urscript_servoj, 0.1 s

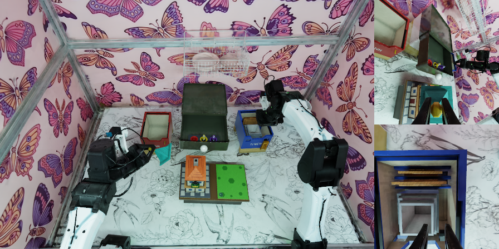R joints 6 121 115 -63 2 3, 493 -261 158, 35 1 -94, 4 -100 0, 22. L joints -6 46 50 -29 28 -46, 272 195 303, 74 -56 -38, -5 -60 80, 13. Camera -123 71 906, 64 0 -77, -1 -100 -1
servoj([0.1034, 2.1190, 2.0009, -1.0919, 0.0351, 0.0487]) # right
rq_move(194) # right
servoj([-0.0998, 0.8109, 0.8750, -0.5145, 0.4940, -0.8004]) # left
rq_move(220) # left

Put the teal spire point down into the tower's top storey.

servoj([0.1105, 2.0973, 2.0817, -1.1676, -0.0186, 0.0880]) # right
rq_move(197) # right
servoj([-0.2084, 0.7974, 0.6555, 0.0526, 0.5008, -1.3436]) # left
rq_move(236) # left
